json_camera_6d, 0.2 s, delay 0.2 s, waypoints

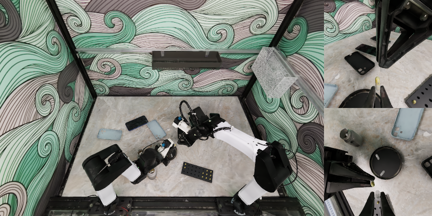R 94 176 843, -57 48 66, 57 -35 74, 10. L 59 211 860, 74 -34 57, 64 59 -48, 9. Camera 908, 0 -64 -77
{"right": {"position": [0.094, 0.176, 0.843], "rotation": [-0.589, -0.805, 0.076, 0.570, -0.347, 0.745], "gripper": 0.010}, "left": {"position": [0.059, 0.211, 0.860], "rotation": [0.173, -0.727, -0.664, 0.645, 0.594, -0.482], "gripper": 0.009}}

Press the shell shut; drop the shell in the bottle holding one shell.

{"right": {"position": [0.082, 0.172, 0.837], "rotation": [-0.575, -0.817, 0.039, 0.524, -0.332, 0.784], "gripper": 0.007}, "left": {"position": [0.059, 0.211, 0.860], "rotation": [0.181, -0.722, -0.668, 0.638, 0.603, -0.478], "gripper": 0.007}}
